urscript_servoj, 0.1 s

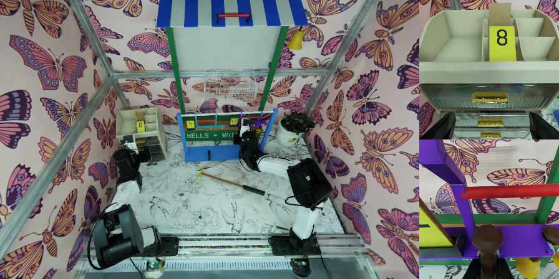R joints 30 109 65 34 27 5, 515 -106 214, 99 4 -17, 3 -100 -2, 12. L joints 19 75 37 23 10 4, 399 414 222, 95 15 -26, 15 -99 0, 75. Camera -115 62 903, 63 0 -78, -1 -100 -1
servoj([0.5159, 1.9086, 1.1394, 0.5898, 0.4656, 0.0874]) # right
rq_move(219) # right
servoj([0.3337, 1.3094, 0.6443, 0.3958, 0.1783, 0.0613]) # left
rq_move(39) # left

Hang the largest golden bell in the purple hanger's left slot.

servoj([0.5140, 1.9328, 1.1367, 0.5861, 0.4578, 0.0831]) # right
rq_move(239) # right
rq_move(36) # left
